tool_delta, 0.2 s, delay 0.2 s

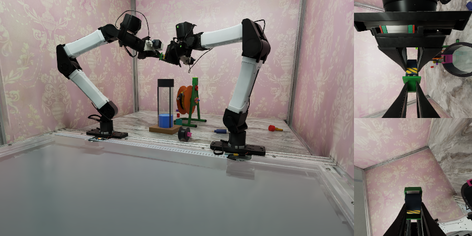R -54 -106 1090, -51 17 84, -19 93 -30, 25. L -99 -118 1079, 73 32 60, -18 94 -29, 15. Camera 273, 0 19 98, 100 0 0

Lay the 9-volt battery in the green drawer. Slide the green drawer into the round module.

R502506504499513502475 L504502501500500500485
